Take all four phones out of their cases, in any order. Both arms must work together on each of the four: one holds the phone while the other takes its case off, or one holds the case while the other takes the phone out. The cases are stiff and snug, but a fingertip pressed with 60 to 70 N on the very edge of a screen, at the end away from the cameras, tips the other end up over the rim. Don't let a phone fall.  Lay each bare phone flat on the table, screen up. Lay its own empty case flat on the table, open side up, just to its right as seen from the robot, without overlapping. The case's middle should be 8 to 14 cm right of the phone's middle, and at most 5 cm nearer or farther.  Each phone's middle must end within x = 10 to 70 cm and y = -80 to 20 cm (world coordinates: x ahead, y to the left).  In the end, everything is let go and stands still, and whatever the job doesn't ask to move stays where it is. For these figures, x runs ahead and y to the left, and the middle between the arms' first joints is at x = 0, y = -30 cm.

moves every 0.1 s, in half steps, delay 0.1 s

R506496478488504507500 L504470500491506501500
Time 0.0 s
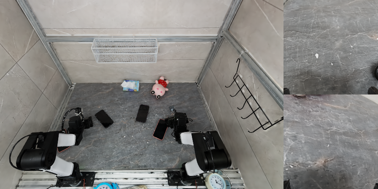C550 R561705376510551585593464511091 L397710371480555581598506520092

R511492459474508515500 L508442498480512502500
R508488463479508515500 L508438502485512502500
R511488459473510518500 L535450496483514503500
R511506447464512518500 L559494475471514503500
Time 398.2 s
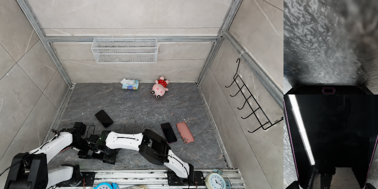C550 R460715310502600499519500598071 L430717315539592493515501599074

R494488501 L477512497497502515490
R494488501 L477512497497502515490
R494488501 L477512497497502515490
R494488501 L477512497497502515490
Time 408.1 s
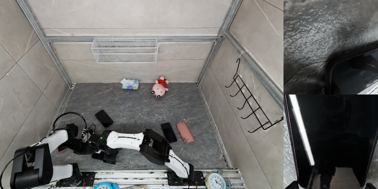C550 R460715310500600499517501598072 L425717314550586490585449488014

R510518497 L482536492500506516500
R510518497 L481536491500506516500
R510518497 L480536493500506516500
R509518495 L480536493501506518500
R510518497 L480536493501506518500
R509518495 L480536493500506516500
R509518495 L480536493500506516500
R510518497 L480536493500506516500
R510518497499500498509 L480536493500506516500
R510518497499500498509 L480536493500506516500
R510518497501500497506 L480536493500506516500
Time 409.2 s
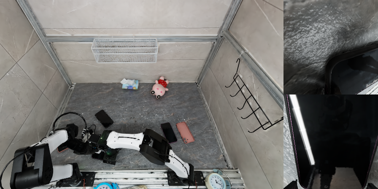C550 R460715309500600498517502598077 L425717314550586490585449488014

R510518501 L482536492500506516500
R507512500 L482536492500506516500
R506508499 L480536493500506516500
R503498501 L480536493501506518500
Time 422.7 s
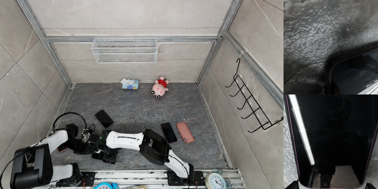C550 R460715310501600499518501598072 L425717314551586491585449488014

L481536491498506517500
L481536491498506517500
L481536491500506516500
L481536491500508516500
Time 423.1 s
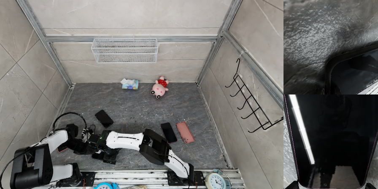C550 R460715310502600499518501598072 L425717314551586491585448488014

R499496498 L481536491500508516500
R499496498 L479536492500506516500
R500496500 L481536491500506516500
R500496500 L481536491500508516500
R500496500 L480536493500508516500
R499496498 L480536493500508516500
L479536492500508516500
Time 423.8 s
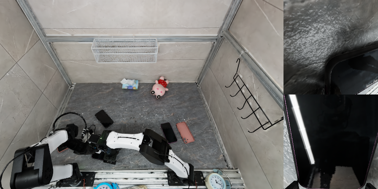C550 R460715310501600499518501598072 L425717314551586491585448488014

L481536491498506517500
R500496500 L481536491498508517500
R500496500 L481536491500506516500
L481536491498506517500
L481536491498508517500
L479536492500508516500
L480538489498506517500
L481538488498508517500
L481536491500506516500
L479536492500506516500
L479536492500508516500
L480536493500508516500
L480536493500508516500
L481536491498508517500
R500506500 L481536491498506517500
R500512500 L480538489498506517500
R502514499 L480538489498508517500
R502516499 L481536491498508517500
R503522498 L481536491500506516500
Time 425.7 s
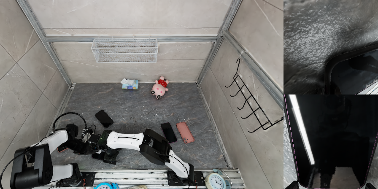C550 R461715310501600499518501598072 L425717314551586491585448488014

R503526498 L480536489498506517500
R504526500 L481536491498508517500
R504526500 L480536493500508516500
R504526500 L481536491498506517500
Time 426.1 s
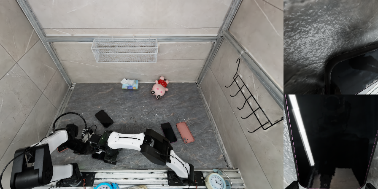C550 R461715310499600500518501598072 L425717314551586491585448488014

R503526498 L481538488498508517500
R503526498 L481536491498508517500
R503524498 L481536491498506517500
R504524500 L481536491498506517500
R504524500 L480538489498508517500
R504530500499502494500 L482538490498508517487
R503534498498500489500 L484540488498508517487
R503534498498500489500 L478538485498508520491
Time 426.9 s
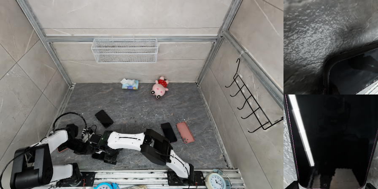C550 R461715310499600500518501598072 L425717314551585491584448488010

R504534500497502490500 L479538484498506520492
R504534500497502490500 L479534492499506519492
R504534500497502490500 L481534491499506519492
R503534498498500492500 L481536491498506517492
R503534498498500492500 L480536489498506517492
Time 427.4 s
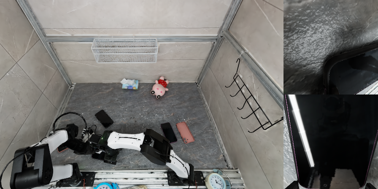C550 R461715310500600499518501598072 L425717314551585491585448488009

R503534498498500492500 L481536491498506517492
R504534500498500492500 L481534491499506519492
R504534500498502492500 L481534491499506519492
R503534498498500492500 L481534491498506517492
R503534498498500492500 L481534491498506517492
R504534500498500492500 L481534491498506517493
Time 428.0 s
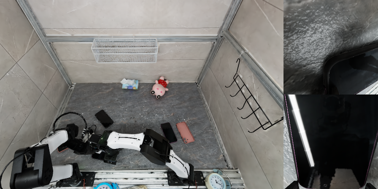C550 R461715310500600499518501598072 L425717314551586491585448487009

R504534500498502492500 L480536489498506517493
R504534500498502492500 L480534489498506517493
R503534498498500492500 L481536488498506517493
R503534498498500492500 L480534489498506517493
R503534498498500492500 L480534489498506517493
R504534500498500492500 L481534491498506517493
R504534500499500494500 L481536488498506517493
R504534500499500494500 L481536488498506517493
R504534500499500494500 L481536488498506517493
R504534500499500494500 L481534491498506517493
R504534500499500494500 L481534491498506517494
R504534500499500494500 L481534491498506517494
R504534500499500494500 L481536488498506517494
R504534500499500494500 L481536488498506517494
R504534500499500494500 L481534491498506517494
R504534500499500494500 L481534491498506517494
R504534500498500492500 L481534491498506517494
R504534500499500494500 L481536488497506515494
R504534500499500494500 L481536488498506517494
R504534500499500494500 L481536488498506517494
R504534500499500494500 L482534490498506517494
R504534500499500494500 L481534491500506516494
R503534498499500494500 L481534491498506517494
R504534500499500494500 L481534491498506517494
R504534500499500494500 L481534491498506517494
R504534500499500494500 L481536488498506517494
R504534500499500494500 L481536488497506515494
R504534500499500494500 L482536490498506517494
R504534500498500492500 L481534491498506517494
R504534500499500494500 L481536491498506517494
R504534500499500494500 L481534491498506517494
R503534498499500494500 L481536488497506515494
R504534500499500494500 L481536488497506515494
R504534500499500494500 L481536488497506515494
R504534500499500494500 L481536488498506517494
R504534500499500494500 L481536488498506517494
R504534500499500494500 L480536489498506517494
R504534500499500494500 L481534491498506517494
R504534500498500492500 L482534492498506517494
R504534500499500494500 L481534491498506517494
R504534500499500494500 L482536490497506515494
R504534500499500494500 L481536488497506515494
R504534500499500494500 L481536488497506515494
R504534500499500494500 L481536488497506515494
R504534500499500494500 L481536488498506517494
R504534500499500494500 L481536488498506517494
R504534500499500494500 L480536489498506517494
R504534500499500494500 L481534491498506517494
R504534500498500492500 L481534491498506517494
R504534500499500494500 L482536490497506515494
R504534500499500494500 L482536490497506515494
R503534498499500494500 L481536488497506515494
R504534500499500494500 L481536488498506517494
R504534500499500494500 L481536488497506515494
R504534500499500494500 L482536490498506517494
R504534500498500492500 L481534491498506517494
R504534500499500494500 L480536489498506517494
R504534500499500494500 L481536491498506517494
R504534500499500494500 L482536490497506515495
R504534500499500494500 L482534490497506515495
R504534500499500494500 L482536490497506515495
R504534500499500494500 L481536488497506515514
R504534500499500494500 L481536488497506515507
R504534500499500494500 L481536488497506515500
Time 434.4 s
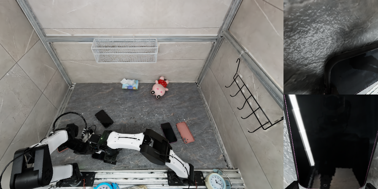C550 R461715310501600499518501598072 L425717314550586491585450487016

R504532500499500494500 L484534488497506515500
R504532500499500494500 L483534487497506515500
R503532498499500494500 L483534487497506515500
R503532498499500494500 L483534487497506515500
R504532500499500494500 L483534487497506515487
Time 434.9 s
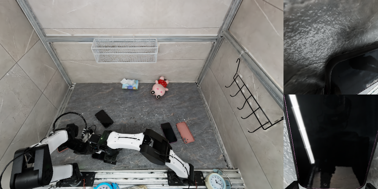C550 R461715310501600499518501598072 L425717314550586491585449487014

R504532500499500494500 L483534487497506515487
R504532500499500494500 L480536489498506517492
R504532500499500494500 L480536489498506517492
R504532500499500494500 L480532489498506517493
R504534500499500494500 L479536484496506516493
R504532500499500494500 L479532487498506517493
R504532500499500494500 L480534486498506517493
R504532500499500494500 L480534486497506515494
R504532500499500494500 L480534486497506515494
R504534500499500494500 L479532487497506515494
R504532500499500494500 L479532487498506517494
R504532500499500494500 L480532486498506517494
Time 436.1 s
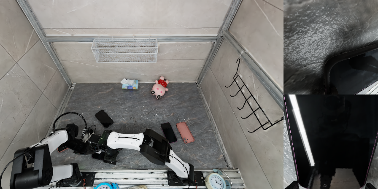C550 R461715310501600499518501598072 L425717314551586491585449488008

R503532498499500494500 L482524490498504513494
R503532498499500494500 L485516490497504511494
R504532500499500494500 L487518489497504511494
R504534500499500494500 L486520487497504511494
R504534500499500494500 L483526487495504512495
R504532500499500494500 L482532485495506515496
R504534500499500494500 L481534483496506516496
R504532500499500494500 L481534483496506516496
R504532500499500494500 L480532486497506515496
R504534500499500494500 L482534485496506516496
R504534500499500494500 L482532485497506515497
R504534500499500494500 L482532485497506515497
R504534500499500494500 L482532485497506515497
R504532500499500494500 L482532485496506516497
R503534498499500494500 L482532485496506516497
R503534498499500494500 L482532485496506516497
R504534500499500494500 L482532485497506515497
R504534500499500494500 L482532485497506515497
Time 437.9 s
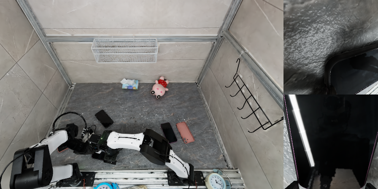C550 R461715310501600499518501598072 L425716314550586491585450487004

R504532500499500494500 L482532485497506515497
R504532500499500494500 L482532485496506516497
R504534500499500494500 L482532485496506516497
R504534500499500494500 L482532485496506516497
R504534500499500494500 L482532485497506515497
R504532500499500494500 L482532485497506515498
R504532500499500494500 L482532485497506515498
R504534500499500494500 L482534485496506516498
R503532498499500494500 L482534485496506516498
R503534498499500494494 L482532485497506515498
R504534500499500494494 L482532485497506515498
R504534500499500494490 L482532485497506515498
R504534500499500494492 L482534485495506515498
R504534500499500494494 L482534485495506515498
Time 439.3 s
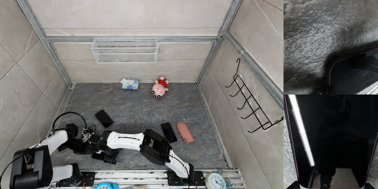C550 R461715310501600499518501598069 L425716314550586491585450487003

R504534500499500494494 L482534485496506514498
R504534500499500494504 L482534485497506515498
R503534498499500494500 L482534485497506515498
R503534498499500494500 L482532485497506515498
R504534500499500494500 L483532487497506515498
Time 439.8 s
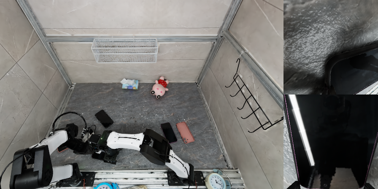C550 R461715310501600499518500598067 L425716314550586491585450487003

R503534498499500494500 L483532487497506515498
R503534498499500494500 L482534485496506514499
R503534498499500494500 L482534485496506514499
R503534498499500494500 L482534485496506514499
R503534498499500494514 L486522487497504511499
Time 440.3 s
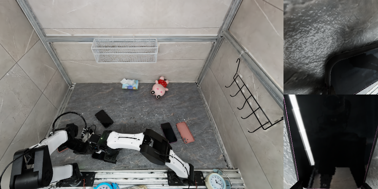C550 R461715310501600500518500598063 L425716314550586491586450487003

R503534498499500494510 L488514491498504508499
R505534497498500492505 L489506493498502508499
R506534494498500492500 L491502493499502505499
R506534494498500492500 L493498495498502504500
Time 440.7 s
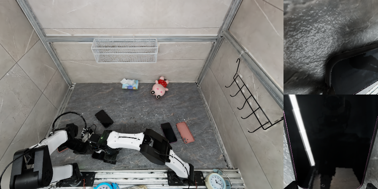C550 R460715310500600500518500598074 L425716314549586491586450487002

R504534495498500492500 L494494497498500501500
R504534495498500492500 L495494499
R506534494498500492500 L494492497498502501514
R504534495499500494500 L495492496496502500513
R506532494499500494500 L494488497496502500509
R504532495499500494500 L490484499
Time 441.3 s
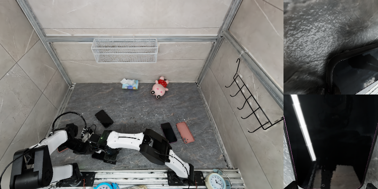C550 R460715310501600499518500598074 L425716314549586491586450488013

R504532495499500494500 L490482503
R504532495499500494500 L491484505
R504532495499500494500 L493488504
R504532495499500494500 L493490504
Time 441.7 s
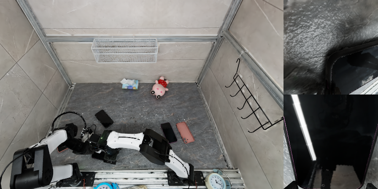C550 R460715310501600499518500598074 L424715313550586490585449488013

R504532495499500494500 L493490504
R504532495499500494500 L493490504
R504532495499500494500 L493492504
R504532495499500494500 L494494501
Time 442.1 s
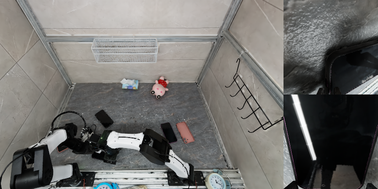C550 R460715310501600499518500598074 L424715314550586490585449488013

R504532495499500494500 L497498499
R504532495499500494500
R504532495499500494500
R504532495499500494500
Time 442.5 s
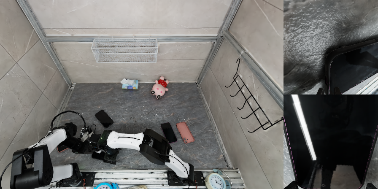C550 R460715310501600499518500598074 L424714314550586489585449487013

R504532495499500494500
R503510498498500497500
R500488500500500500500
R498488497
R497488495
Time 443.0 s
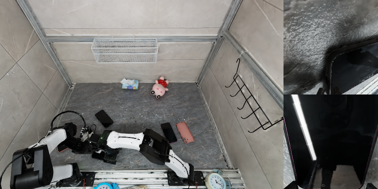C550 R460715310501600499519501598074 L424714314549586489585450487013

R494488497500500500508
R494488497500500500508
R494490497500500500505
R495492496
R497492495
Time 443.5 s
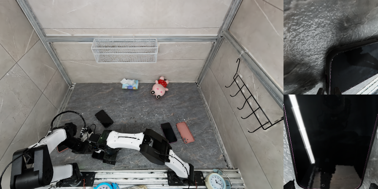C550 R460715310500600499519501598081 L424714314549586489585450487013

R497494495
R500502496
R502510499
R500516500
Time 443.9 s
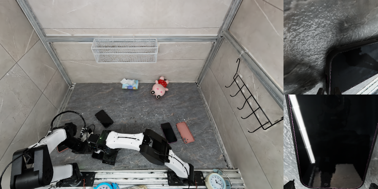C550 R459714310500600499518501598081 L424714314549586489585450488013

R501516502
R503514501
R503512501
R503510501
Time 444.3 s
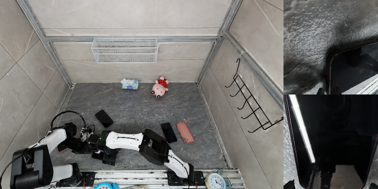C550 R459715310501600499518501598081 L424714314549586489585450488013

R503510501
R503510501
R504510500
R503508501
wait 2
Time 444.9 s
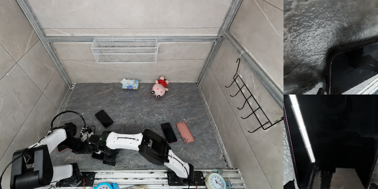C550 R460716310501600499518501598081 L423714314549586489585450488013

hold
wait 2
R501498502500500500494
R500498500500500500494
R500498500500500500493
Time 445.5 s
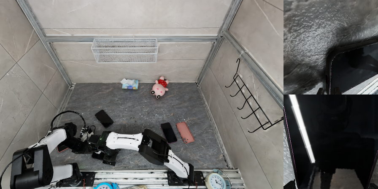C550 R460716310501600499518501598078 L423714314549586489585450488013

hold
hold
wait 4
R500498500499500503507
R500498500499500503507
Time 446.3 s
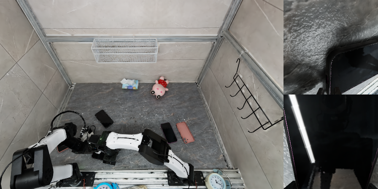C550 R460716310501600499518501598076 L423714314549586489586450488013

R500498500500500500505
hold
R500496500
R498496501
R497486502
R498478501
R497478502
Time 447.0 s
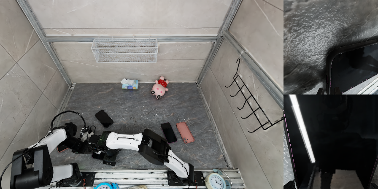C550 R460716309501600499518501598080 L423714314549586489586450488013

R497480502
R498484501
R498486501
R498488501
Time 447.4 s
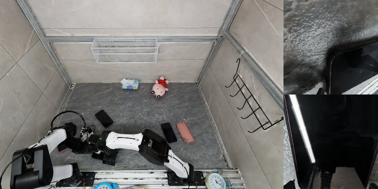C550 R460716310501600499518501598080 L423714314549586489586450488013

R498488501
R498488501
R498490501
R499492503
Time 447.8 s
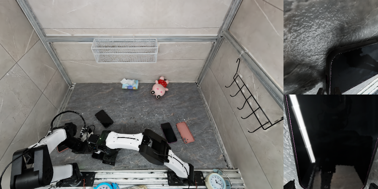C550 R460715310501600499518501598080 L423714314549586489586450488013

R498494501
R500496500
R500496500
R501496502
R501496502
R500496500
hold
